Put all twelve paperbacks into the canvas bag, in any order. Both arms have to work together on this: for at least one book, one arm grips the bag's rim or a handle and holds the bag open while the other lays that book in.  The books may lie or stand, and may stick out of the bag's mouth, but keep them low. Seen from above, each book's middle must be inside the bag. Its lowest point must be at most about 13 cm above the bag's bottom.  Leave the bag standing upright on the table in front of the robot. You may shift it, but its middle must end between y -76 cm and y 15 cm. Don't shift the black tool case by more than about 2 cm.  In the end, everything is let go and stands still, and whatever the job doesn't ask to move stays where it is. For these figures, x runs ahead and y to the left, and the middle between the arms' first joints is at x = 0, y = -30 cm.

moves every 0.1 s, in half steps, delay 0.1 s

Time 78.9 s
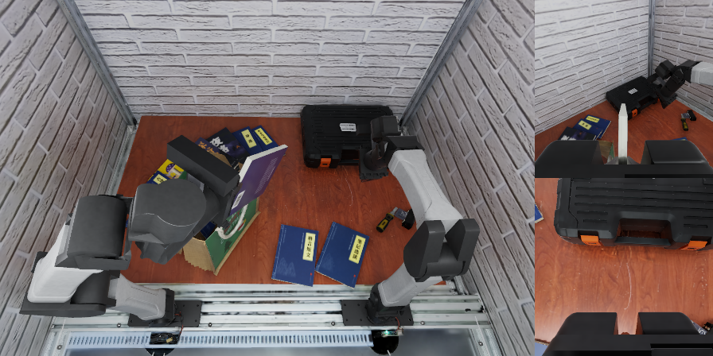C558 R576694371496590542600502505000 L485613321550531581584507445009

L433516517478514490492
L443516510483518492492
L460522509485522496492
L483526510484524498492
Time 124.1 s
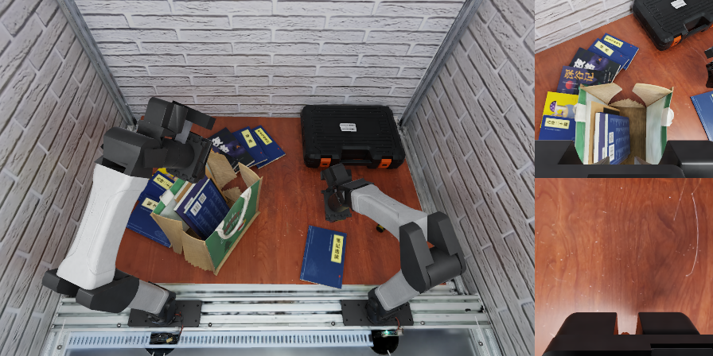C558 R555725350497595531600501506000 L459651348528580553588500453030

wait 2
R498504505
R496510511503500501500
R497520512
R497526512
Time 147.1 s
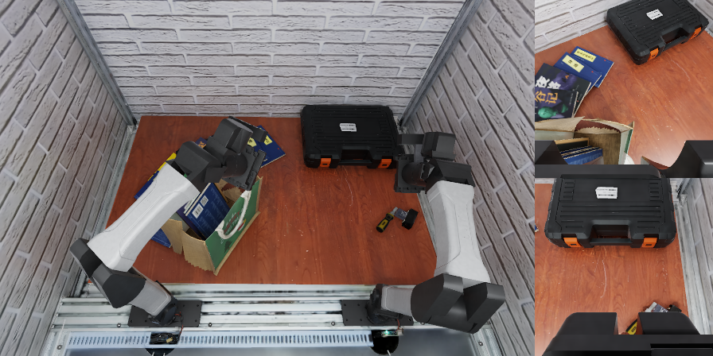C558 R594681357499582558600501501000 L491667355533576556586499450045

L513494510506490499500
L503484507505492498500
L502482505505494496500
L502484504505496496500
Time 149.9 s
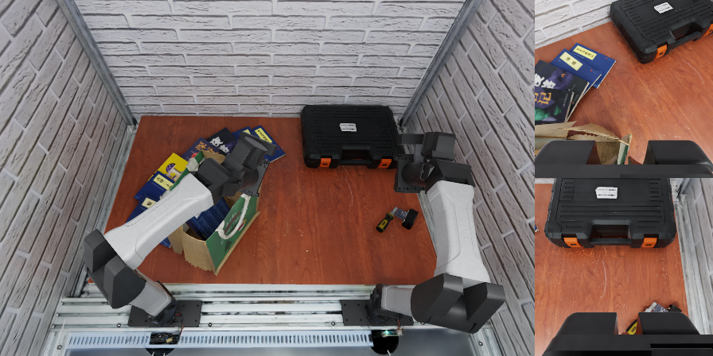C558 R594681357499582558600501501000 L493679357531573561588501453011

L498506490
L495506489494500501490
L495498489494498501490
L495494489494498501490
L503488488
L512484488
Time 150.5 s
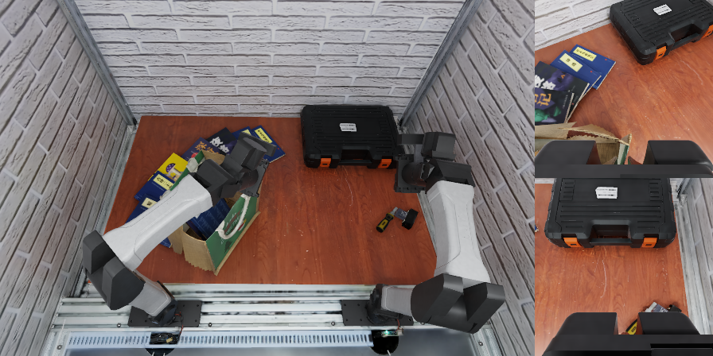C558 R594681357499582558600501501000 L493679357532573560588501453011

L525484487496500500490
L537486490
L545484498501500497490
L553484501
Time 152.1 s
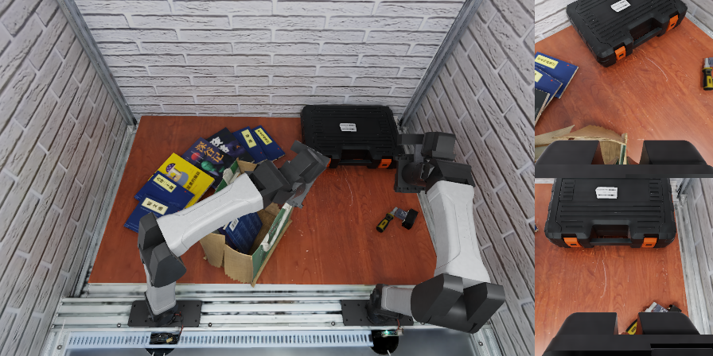C558 R594681357499582558600501501000 L524678348533577554582504444008

L568490496501502488493
L560490497501502488493
L559490500501502488493
L557490501501502488493
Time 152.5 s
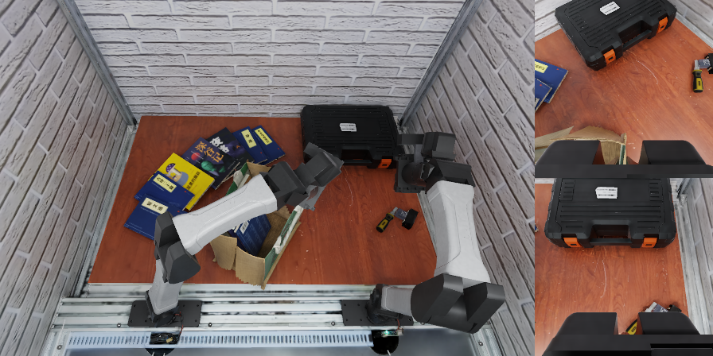C558 R594681357499582558600501501000 L530678347534577554582504443007

L559490500501504488493
L556490499501504488493
L555490502501504488493
L555490500503504488494
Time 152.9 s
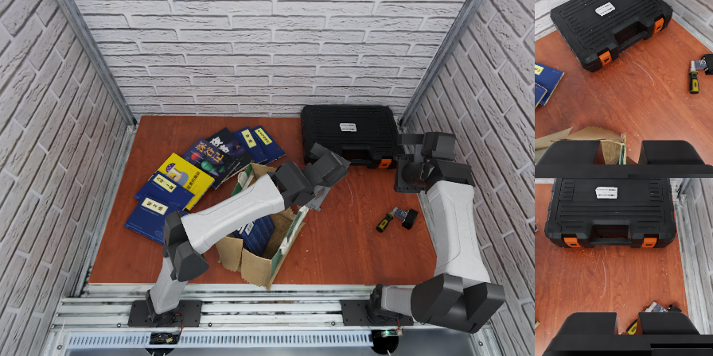C558 R594681357499582558600501501000 L533678346534577553581504442007

L555488502502504486494
L555486502504504485494
L554486504504502485494
L548486505504502485494
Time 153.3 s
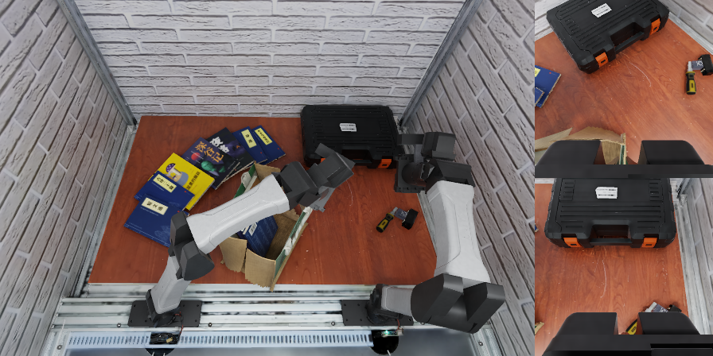C558 R594681357499582558600501501000 L535678346535577553581504441007

L544488505502502486494
L542488505502502486494
L540488506502502486494
L540486506504502485494
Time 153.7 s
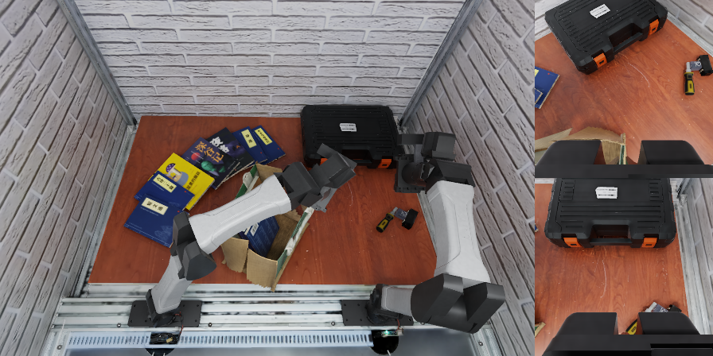C558 R594681357499582558600501501000 L536678346535577553581504441007

L537488503502502486494
L530488504503502488494
L527488506503502488494
L518490505503500492494
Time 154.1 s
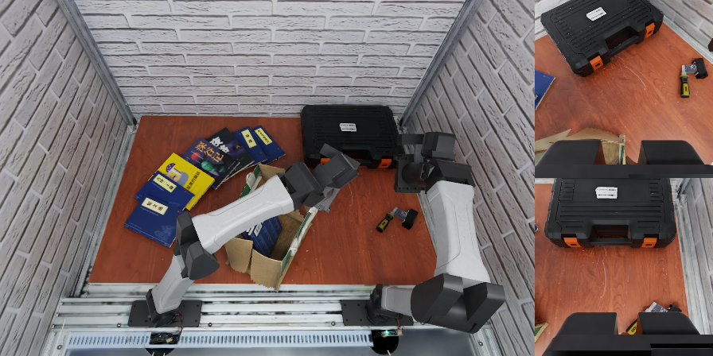C558 R594681357499582558600501501000 L539678346538576553580501440007

L511490506504500494494
L502490505
L498492505
L495492504
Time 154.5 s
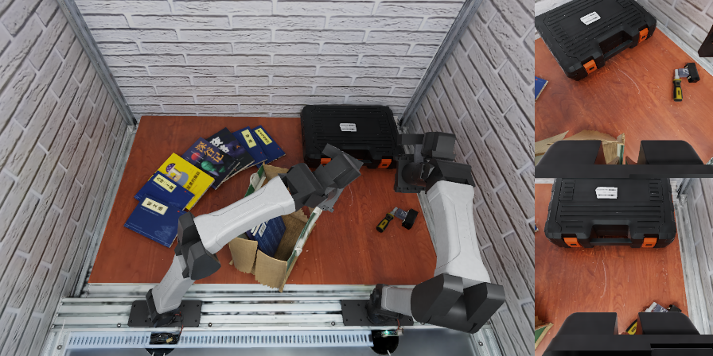C558 R594681357499582558600501501000 L542678346541575552580498439006

L492494506
L491494504
L491494504
L498490510505496498495
L504488514509494496495
L512486512512492492495
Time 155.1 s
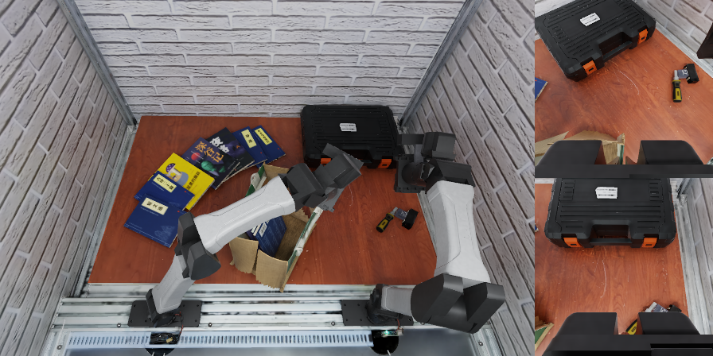C558 R594681357499582558600501501000 L542677347541574554580499440006

L520486511515492489495
L527488506517492488495
L529484502518492486495
L529482500515492485495
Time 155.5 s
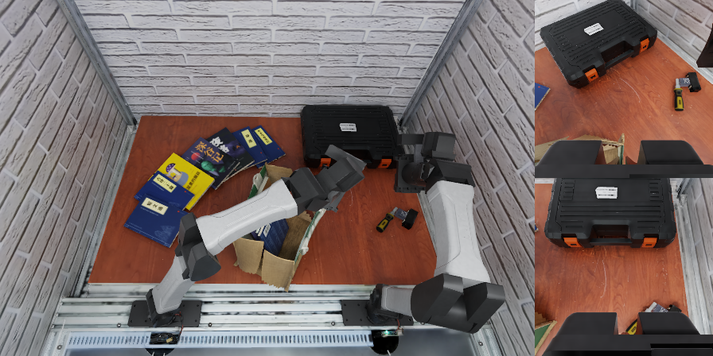C558 R594681357499582558600501501000 L545677348542569560582501442006

L527482497515492485495
L528484494513492485495
L527486492513494485495
L528490490510496487494
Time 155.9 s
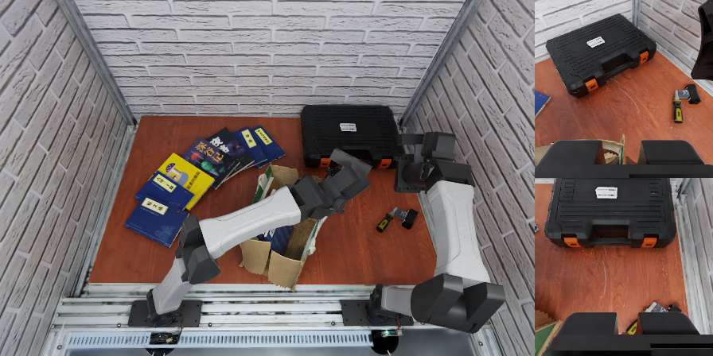C558 R594681357499582558600501501000 L550677348543562566583501444006

L526492490509496490494
L532496492505498491494
L536498497506498493494
L540500506506496493494
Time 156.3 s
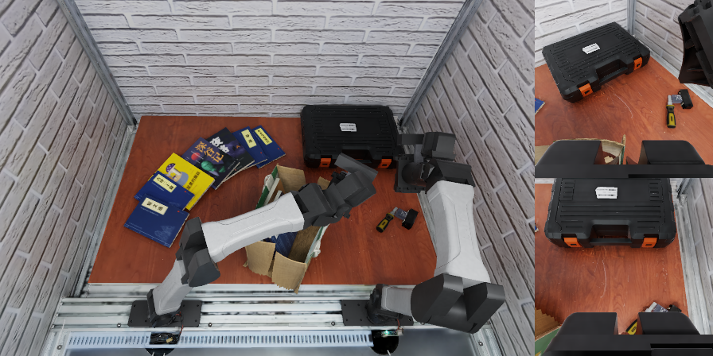C558 R594681357499582558600501501000 L554677345546559567582501443007

L540498511506496493494
L532500508505498496494
L529504500
L523508498501498497494
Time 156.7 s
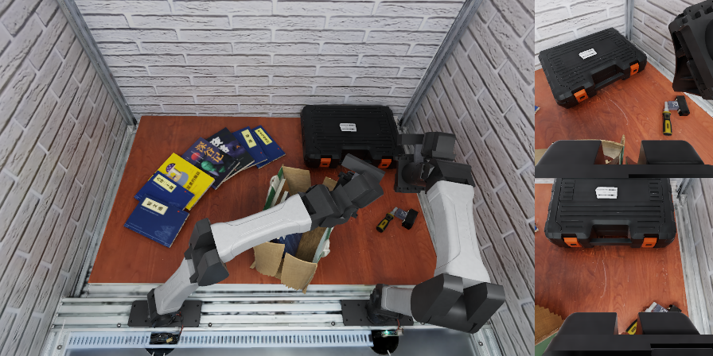C558 R594681357499582558600501501000 L559676347547556568583499444006

L520510496
L516514493
L517516490
L517518490
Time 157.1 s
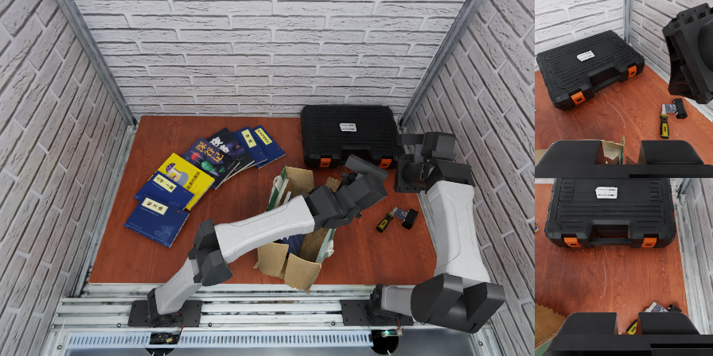C558 R594681357499582558600501501000 L560676347547555569583499444006

L516520491
L513524490
L511524491
L509524491
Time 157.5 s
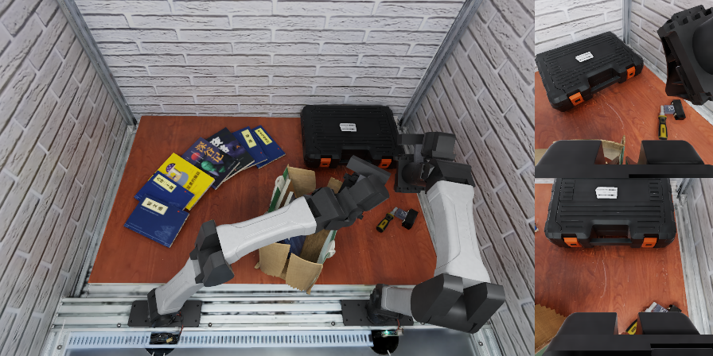C558 R594681357499582558600501501000 L561676346547555569583499444006

L510524493
L508524494
L508524494
L508524494
L506522495
L504522494
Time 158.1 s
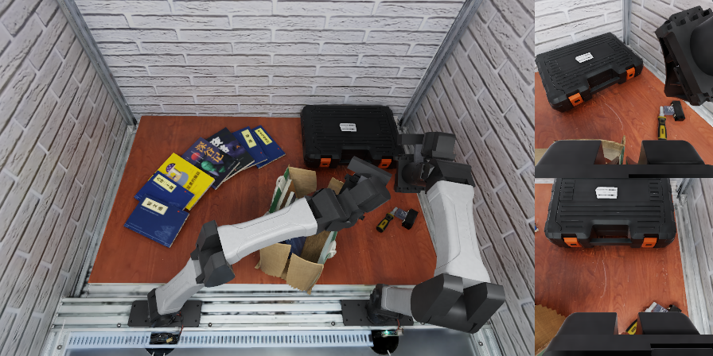C558 R594681357499582558600501501000 L562676346547554570584499445007

L504522494
L504522494495502504494
L504522494495502504494
L501522493496504506494
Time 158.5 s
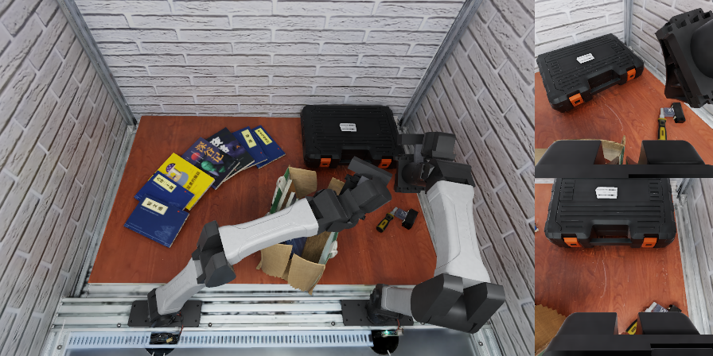C558 R594681357499582558600501501000 L563676346546553571584498446007

L499522492496504506494
L497520493496504506494
L498522495496504506494
L496508495498502505494
L493496499501502502494
L493496499501502502524
L493498499501502502524
L493498499501502502522
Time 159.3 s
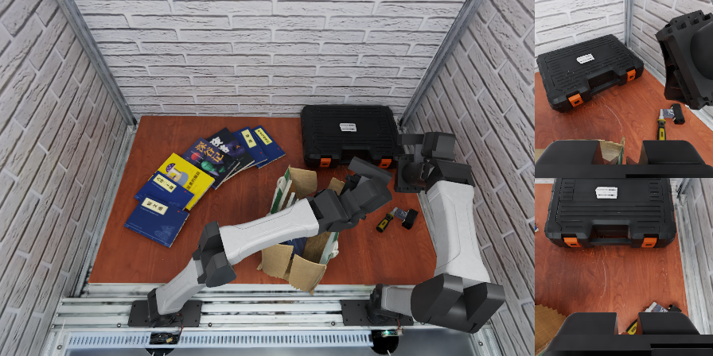C558 R594681357499582558600501501000 L565676345549552570584494446030

L477502503500500511500
L466504513500498515500
L466504513500498515500
L469504509500500515500
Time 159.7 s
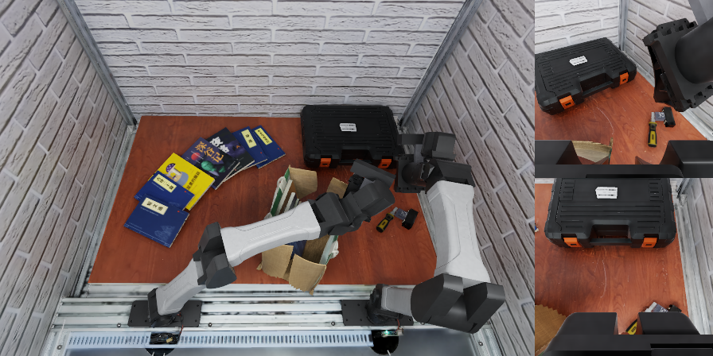C558 R594681357499582558600501501000 L566675345550551570583493445031

L469504503500500515500
L468502501499500518500
L471494500498500516500
L474486501499500513500
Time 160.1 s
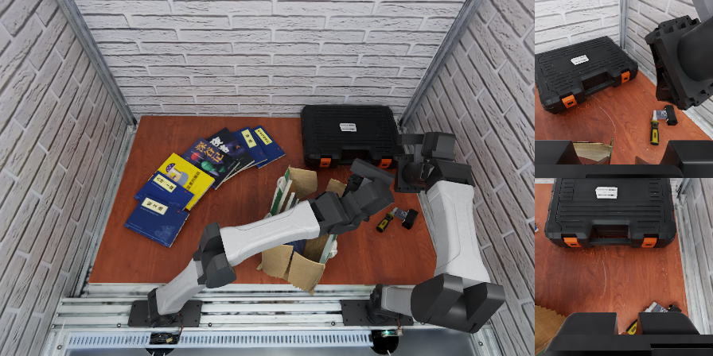C558 R594681357499582558600501501000 L564674344549553570583496445031

L484474503502500505500
L489470505504500500500
R484500483490506511540 L487460501507498497500
R467502466482512523540 L483448497510496493500
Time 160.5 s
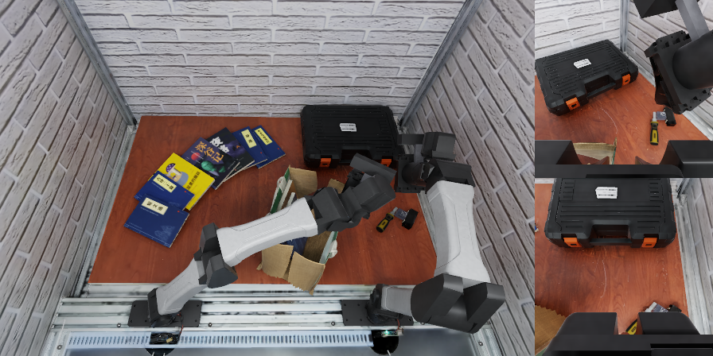C558 R593681356498583556600503500018 L564670344550551570583495445031

R438490449472522541540 L446440491513492499500
R417474441466528557521 L406434490515488504500
R401460439464534566500 L348436489514484518500
R389452438462536572500 L316436494515480528500
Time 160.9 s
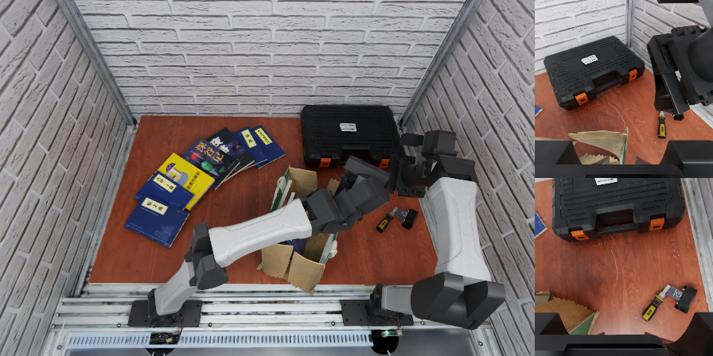C558 R586678350488587548597521487049 L553669342544554572585502447031

R385452438459538575500 L299446500514478536500
R385450439459538575500 L290466501511476545500
R398452447463536569500 L284488506510476552500
R405454453467532563500 L280494508509476555500
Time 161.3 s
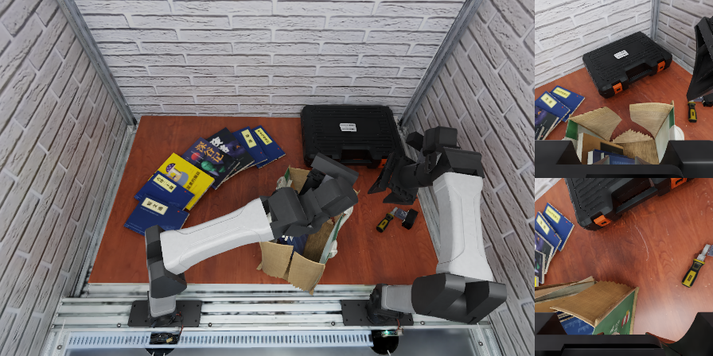C558 R570671342465586536579548462049 L522663341526557578588520456031

R429462464476522546500 L281494505509476555500
R449470474487514530500 L284484502508478553500
R470476481495508518500 L289478504511478550500
R478482486497504512500 L294478504512478547500
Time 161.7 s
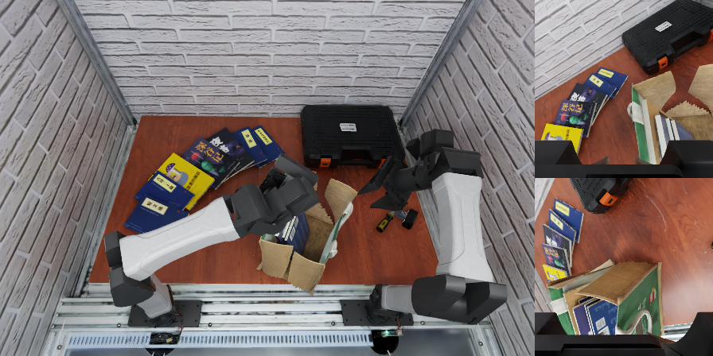C558 R565668340456584533569555452049 L492663342505559581585540466031

R484488488497502508500 L313498507513478544500
R486490489499500507500 L330514508514476542500
R487490490 L360556510516476541500
R490492491 L383584513518476540500
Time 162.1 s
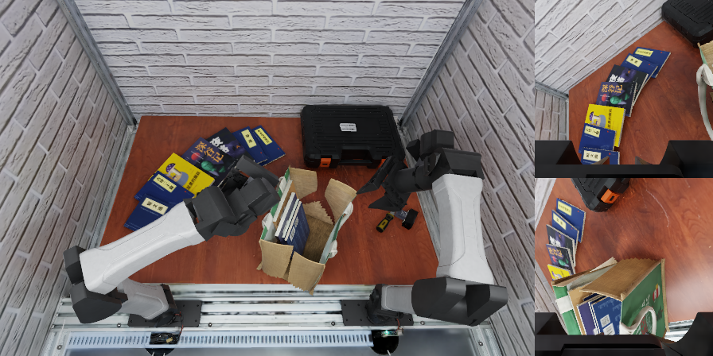C558 R564668339455583533567556451049 L469667342486556582579556476031

R492494492 L397610515520478539500
R496498495 L405614518521478537500
L409614521524478533500
L415610525526478530500
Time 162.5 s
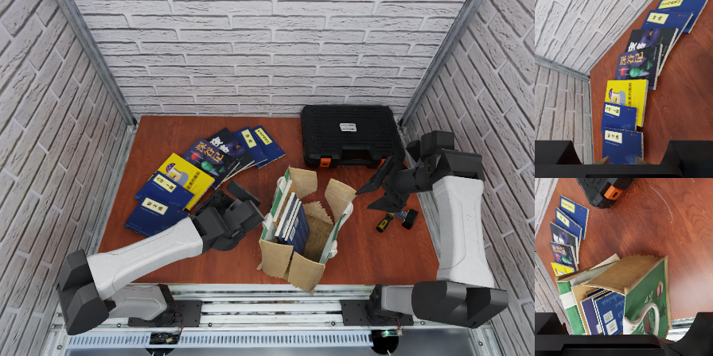C558 R563667338454582533566557452049 L451691342464549579564575483031

L424606527527480525500
L435606531523484523500
L452594530518490516500
L466582531513494510500
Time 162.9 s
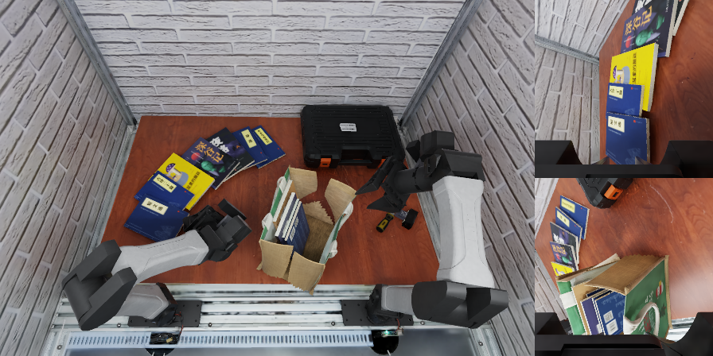C558 R563667338454582533566557452049 L436716342449540576550586489031

L477552521510496507500
L479532512506496508500
L485510507505498506500
L488498503506498504500
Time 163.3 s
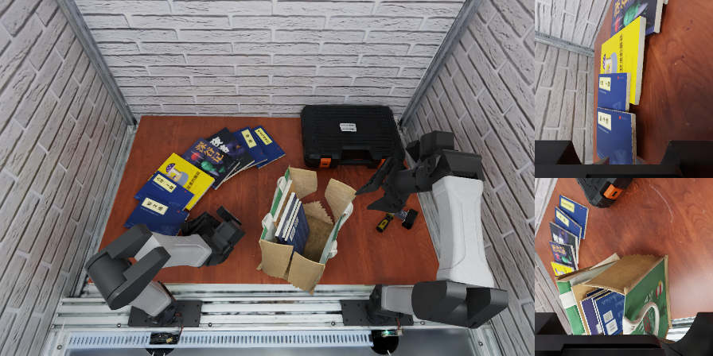C558 R563667338453582533566557452049 L434723344447539576548587489031

L490492502506498504500
L491490500506498504500
L488490499504498505500
L488492497502496505500
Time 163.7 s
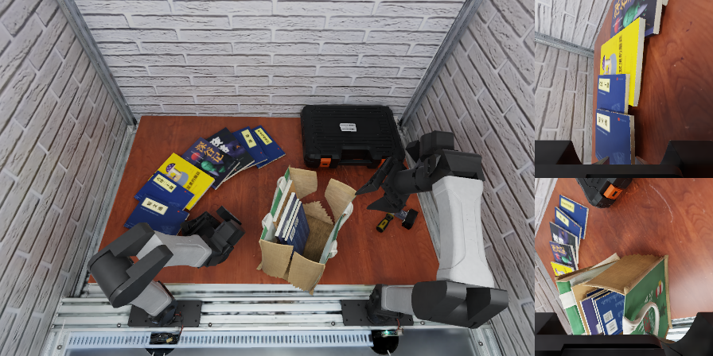C558 R563667338453582533566557452049 L434723344448538576548587490031

L490492498502496505500
L494490501
L496494500
L498496501
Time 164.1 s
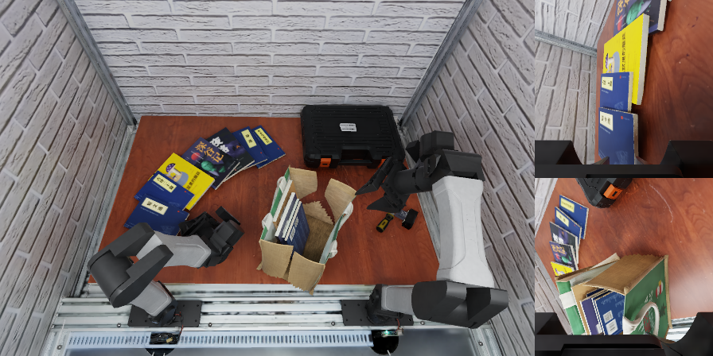C558 R562667338453582533566557452049 L433722344446536576547588491031

hold
hold
hold
L504504509505502496500
L507510516508504492500
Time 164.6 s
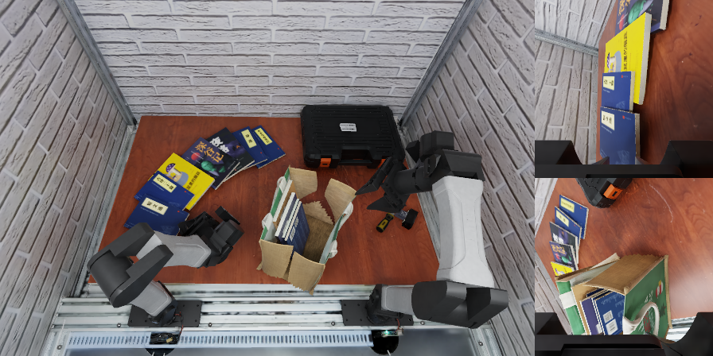C558 R562667338453582533566557452049 L432722344445536576546588492031

L503524516508502492500
L496536511502502495500
L495538502497502499500
L495534498496502500500
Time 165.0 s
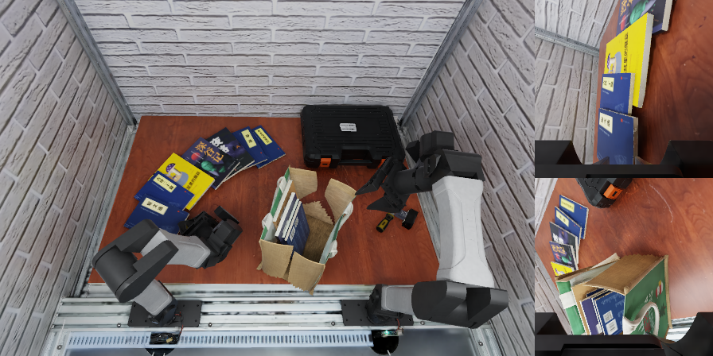C558 R562667338453582533566557452049 L431725345445534576546588494031

L503524503
L507520506498506496500
L503514512500506496500
L498512516499508494500
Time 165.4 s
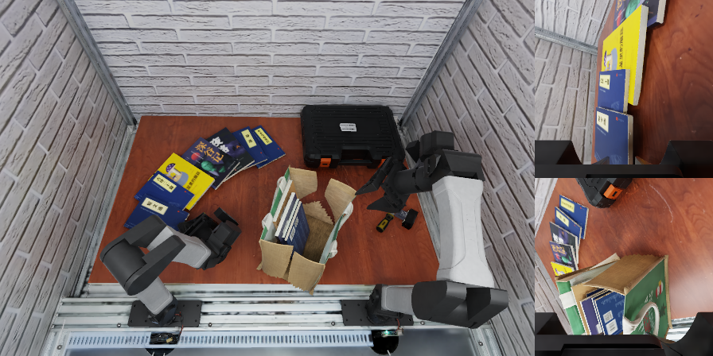C558 R563667338454582533566557452049 L430726346445534576546589494031

L488512518499506494500
L487510519499508494500
L485510520498508496500
L484510518498508496500
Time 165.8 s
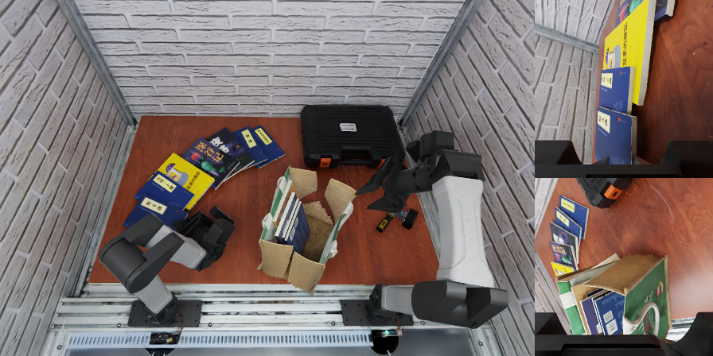C558 R563667338454582533566557452049 L426726348444534576546589495031

L485512511497506497500
L486514504495504498500
L496516502495506498470
L501516502495506498470
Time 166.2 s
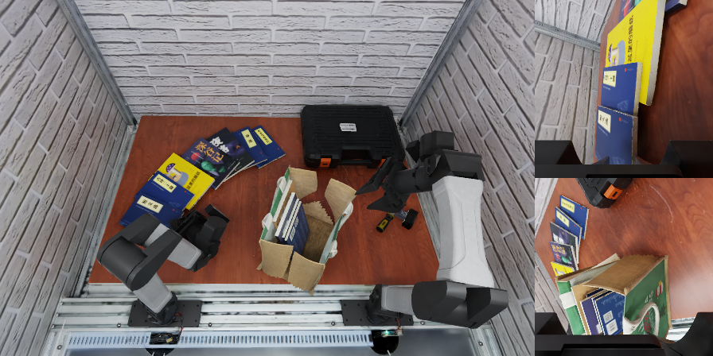C558 R563667338454582533566557452049 L423727348444534576546589495017

L504514500495506498484
L505512502497506497500
L507512501497506497500
L507512501497506497500
